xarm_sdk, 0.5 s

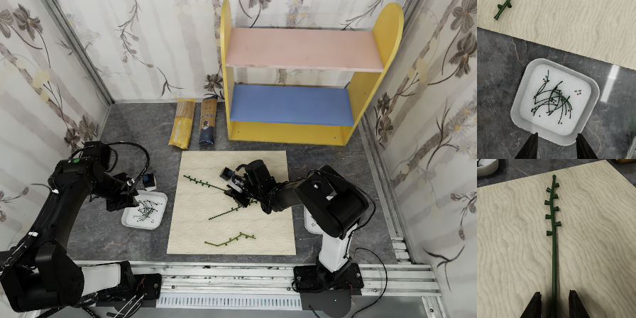R 303 -11 25, 34 72 -60, 91 -42 2, 23. L 235 278 136, 12 -25 -96, -98 -21 -7, 34. Camera -123 -50 894, 54 0 -84, -4 -100 -3
right.set_servo_cartesian([303.4, -11.2, 25.4, 178.0, -52.8, 67.0])
right.set_gripper_position(205)
left.set_servo_cartesian([234.7, 278.3, 135.5, -176.0, -15.9, -79.2])
left.set_gripper_position(303)

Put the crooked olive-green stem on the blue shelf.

right.set_servo_cartesian([286.8, -9.0, 54.1, 180.6, -50.6, 65.1])
right.set_gripper_position(215)
left.set_servo_cartesian([237.1, 279.0, 124.2, -176.1, -15.8, -79.0])
left.set_gripper_position(305)
